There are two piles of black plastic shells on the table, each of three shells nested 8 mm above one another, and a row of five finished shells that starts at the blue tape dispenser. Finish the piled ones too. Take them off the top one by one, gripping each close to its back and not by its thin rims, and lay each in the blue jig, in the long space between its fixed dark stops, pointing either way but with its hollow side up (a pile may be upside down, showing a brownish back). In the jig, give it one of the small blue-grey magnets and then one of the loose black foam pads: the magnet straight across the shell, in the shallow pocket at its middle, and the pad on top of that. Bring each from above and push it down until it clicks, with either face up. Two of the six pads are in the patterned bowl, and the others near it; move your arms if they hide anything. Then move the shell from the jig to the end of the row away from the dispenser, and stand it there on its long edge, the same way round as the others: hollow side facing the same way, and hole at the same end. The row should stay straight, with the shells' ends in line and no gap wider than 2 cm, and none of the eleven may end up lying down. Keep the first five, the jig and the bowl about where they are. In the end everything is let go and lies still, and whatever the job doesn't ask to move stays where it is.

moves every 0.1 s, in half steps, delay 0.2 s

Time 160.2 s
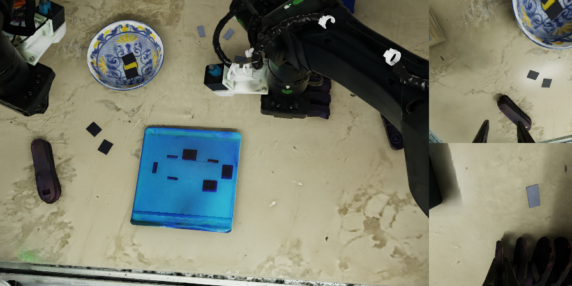C572 R514707333500600500513500599007 L424688328500600500590501456029

R506504499
R506504499
R506504499
R504502500
R504502502
hold
R502506500
R502510500
R502510500
R500506500
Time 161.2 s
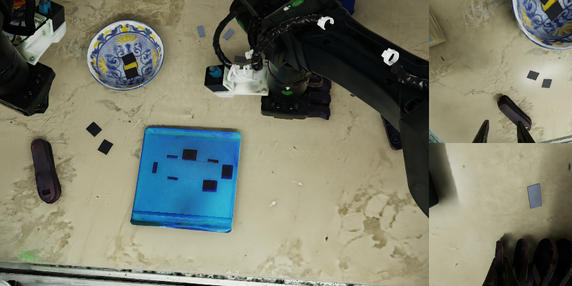C572 R515708333501600500513500599007 L424688328500600500590501456029

R500504500500500498514
R500504500500500498509
R500504502500500498506
hold
hold
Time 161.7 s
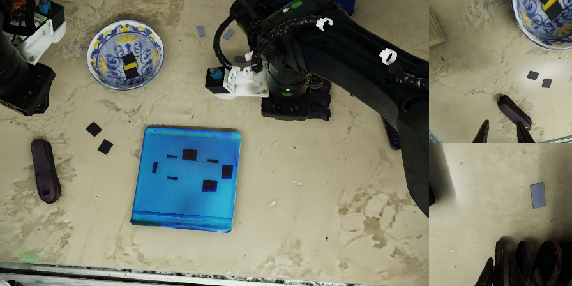C572 R515709333502600500513500599016 L424688328500600500590501456029

R498496502
R498496502
R495474507504500504500
R491452511507500505500
R493438509507500505500
R495430507504500504500
R500414498
R501396494
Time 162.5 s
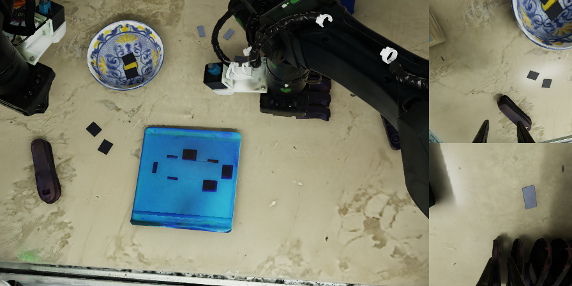C572 R514707334501600501513499599015 L424688328500600500590501456029

R515418492502508504529
R531444489502518502529
R549474483500532502517
R558492482498544500500
R563498488498550500500
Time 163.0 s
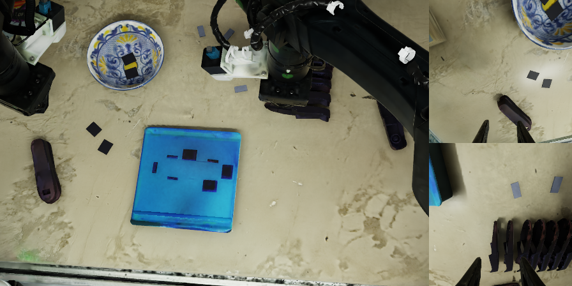C572 R515697334501600502517498599043 L424688328500600500590501456029

R556494494504554504500
R550486499507554505500
R548480499509554505500
R547478503511554507500
R548480499511554507500
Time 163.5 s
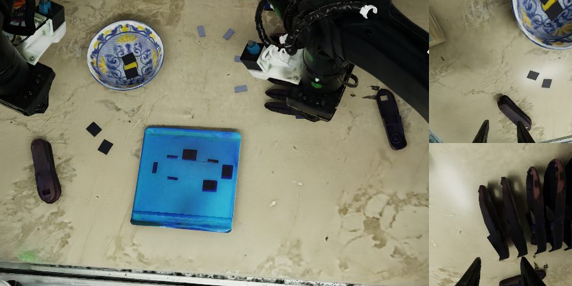C572 R528701330504600496546502589044 L424688328500600500590501456028

R550480497509554505500
R548480499509554505500
R546482501509556505500
R548484499509556505500
R548484497509554505500
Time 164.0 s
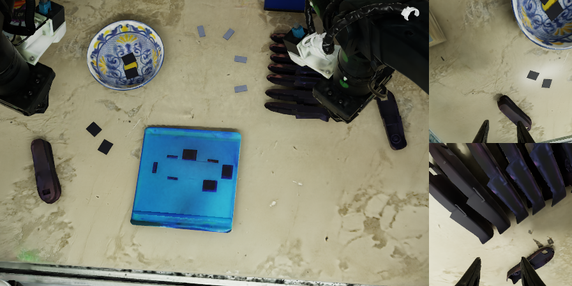C572 R538702329503600496572500569044 L424688328500600500590501456028

R548484497509554505500
R548484497511554505500
R546484497511552505500
R532482501509538505500
R526482503509534505500
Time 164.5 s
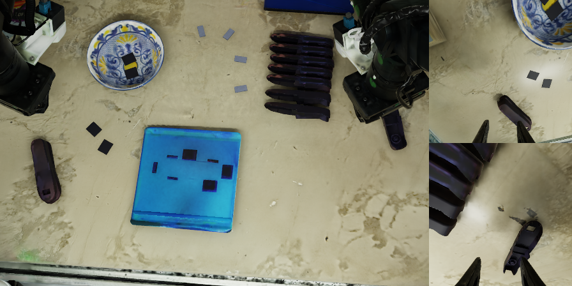C572 R549702328503600496591499541044 L424688328500600500590501456028

R522484502509532505500
R524484498509530505500
R520484498509526505500
R510488501509518505500
R502494504509510505500
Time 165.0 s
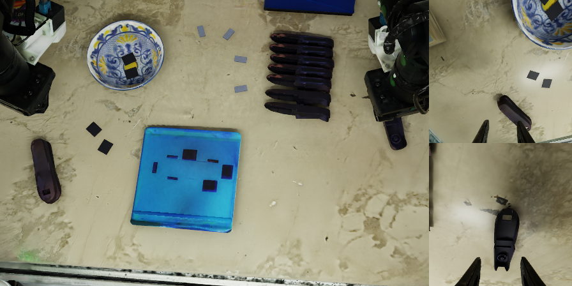C572 R555703327503600497598498521044 L424688328500600500590501456028

R498498504507506505500
R498502504507504505500
R498500504506502503500
R498498502506502503500
R498496502504502504500
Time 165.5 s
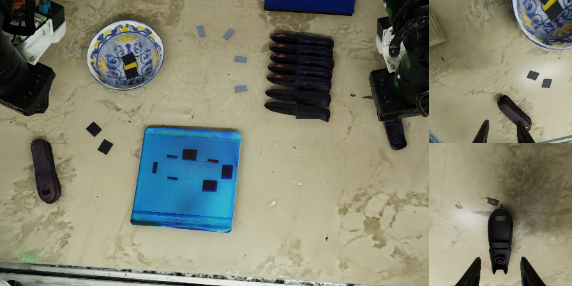C572 R556704327502600498599498516044 L424688328500600500590501456028

R498494502
R498492500
R498492500
R500492500
R500492500
R500492502
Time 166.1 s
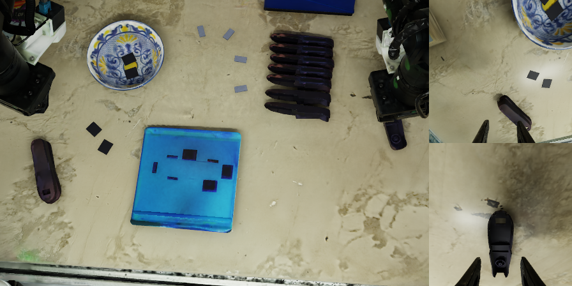C572 R556705327502600498599499515044 L424688328500600500590501456028

R500492502
R500496502
hold
hold
hold
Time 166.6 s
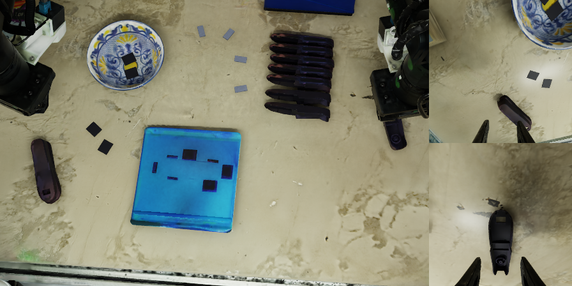C572 R556704328500600500599500515044 L424688328500600500590501456028

hold
R498510498
R498520500
R498520500
R498522502
R498524502
R498528500
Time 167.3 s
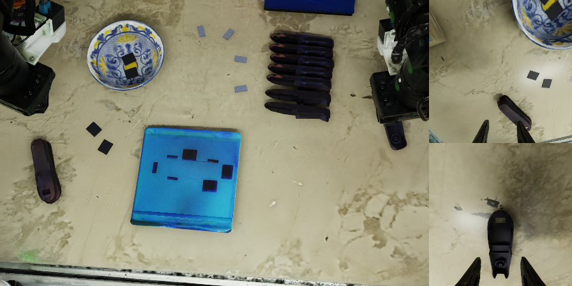C572 R556705327500600501599500515044 L424688328500600500590501456028

R498526500
R498528500
R498530500
R500532498
R500528496
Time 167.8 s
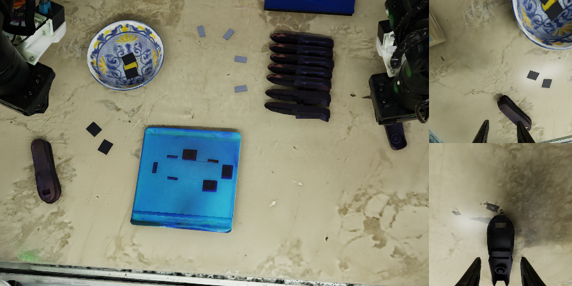C572 R556707328500600502599500515044 L424688328500600500590501456028

R500524496
R498520498
R500520496
R500520496494500499500
R500518496494500499500
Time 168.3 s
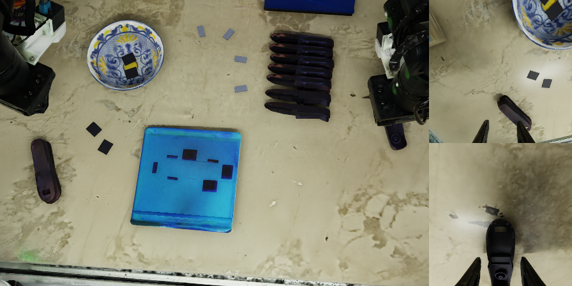C572 R556708328500600503599500515044 L424688328500600500590501456028

R500516496
R500508498
hold
hold
hold
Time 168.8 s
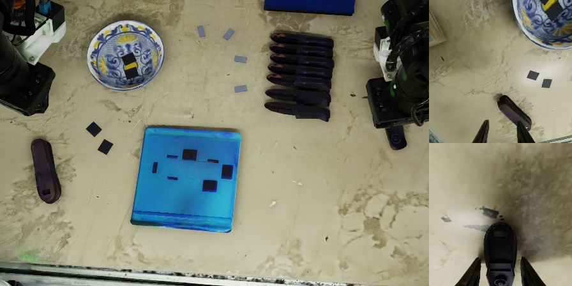C572 R556711328500600500599500515044 L424688328500600500590501456028

R498500500500500500460
R500500500500500500460
R500500500500500500475
R500500500500500500475
R500500500500498500475
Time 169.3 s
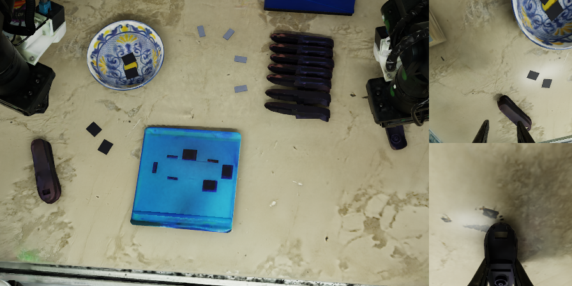C572 R556711328500600500599500514027 L424688328500600500590501456028

R499476506504500500490
R497454512506500501490
R497436510506500501490
R499424510508500501490
R480430498506490499490
R460440486502482500490
R435450476500470498490
R423454472498462498490
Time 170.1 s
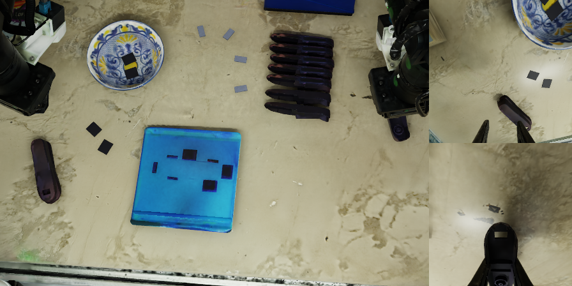C572 R555704329500600501599500516027 L424688328500600500590501456028

R437458476500466498490
R438466480500464498490
R435476478500462496490
R444480484500468496490
R436486480500464496490
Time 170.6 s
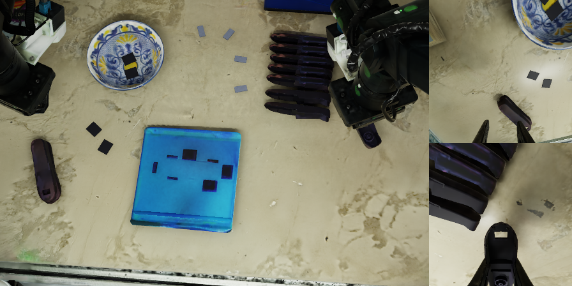C572 R540699324500600499593500536027 L424688328500600500590501456028

R434488481498462496490
R444488486498468496490
R436486484500464496490
R434486483500462496490
R444488484500466496490
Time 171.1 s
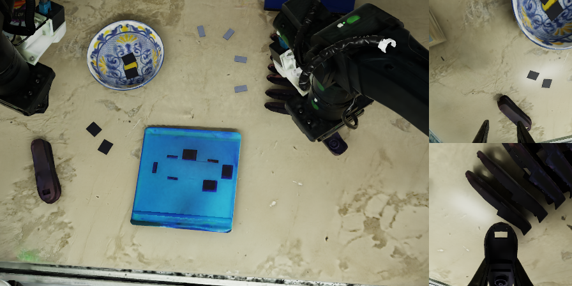C572 R526698320501600498583500556027 L424688328500600500590501456028

R438490482499462494490
R436490482499462494490
R446490485499466494490
R440490482500464496490
R438488480499460494490
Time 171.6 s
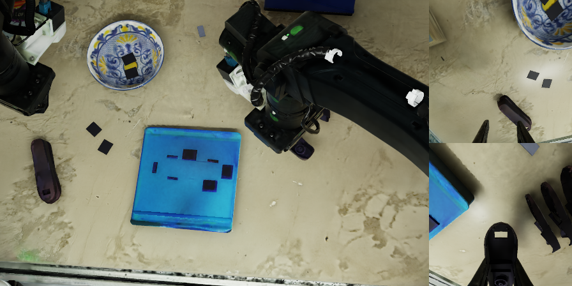C572 R510698317502600498567500575027 L424688328500600500590501456028

R446490485499466494490
R440492482499462494490
R439492478499460494490
R450492483499464494490
R444492480499462494490
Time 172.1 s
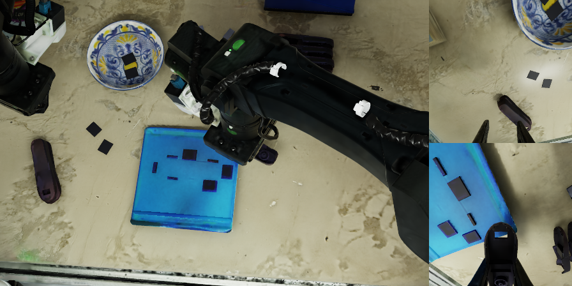C572 R497697314503600498549500587027 L424688328500600500590501456028

R444492480499460492490
R448492483499464494490
R456494480499466494490
R468494481499470492490
R471494487499474492490
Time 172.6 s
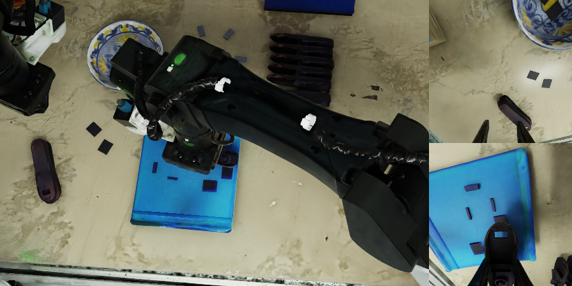C572 R484697311503600499531500595027 L424688328500600500590501456028

R475494489499476492490
R483496488499480492490
R491496489499482492490
R499500490499488494490
R505506493499490494490
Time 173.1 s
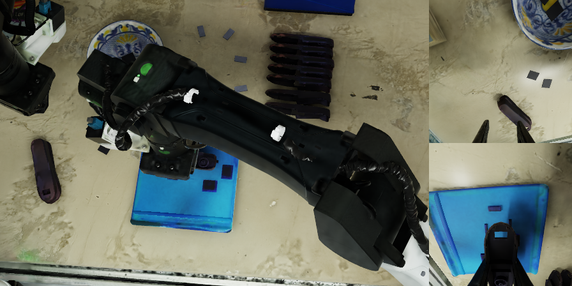C572 R476697309504600499518500598027 L424688328500600500590501456028

R508512497499494494490
R508518497499494494490
R508518497500494496490
R506516497502496496490
R504508500
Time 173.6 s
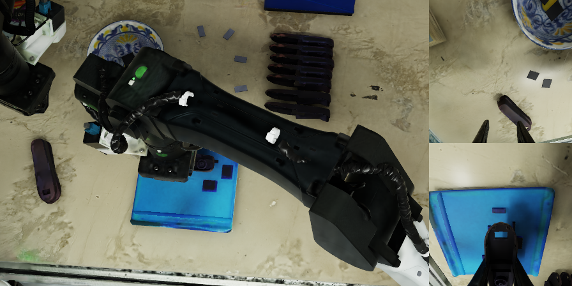C572 R476698308505600499516501599027 L424688328500600500590501456028

hold
hold
hold
hold
hold
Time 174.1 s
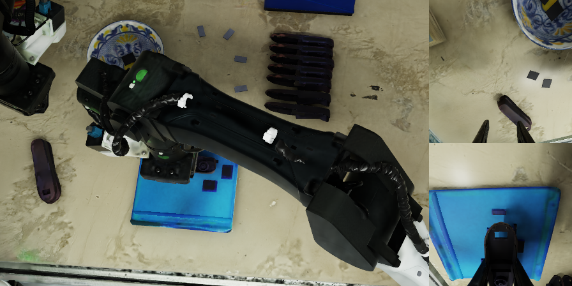C572 R477700308506600499515500599027 L424688328500600500590501456028

hold
hold
hold
hold
hold
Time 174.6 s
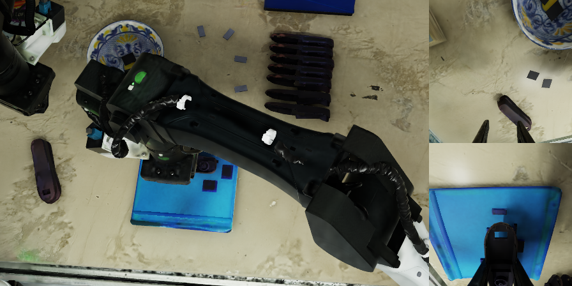C572 R477700308507600500514499599027 L424688328500600500590501456028

R502508500498498500490
R502516500
R502520500500496500490
R498518502
R496510504
R492506505
R492506505
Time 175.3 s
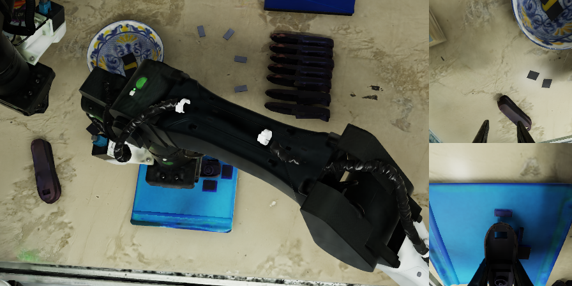C572 R478704307509600498512501599027 L424688328500600500590501456028

R494506505
R496506504
R496502504
R494500505
R494500505
